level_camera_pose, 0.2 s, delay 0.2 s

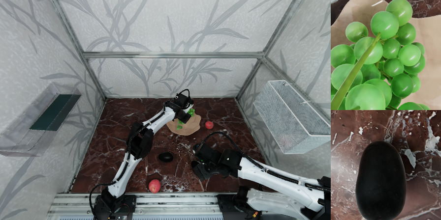R 200 709 195, -10 98 19, 86 -1 51, 88. L 132 713 531, 39 83 40, 71 0 -70, 57. Camera 798, 0 77 64, 100 0 0
R550677299490598519586499551088 L533678383539583540571500430057

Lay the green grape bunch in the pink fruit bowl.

R545691302488597521586500551089 L532681382540583540571500430074
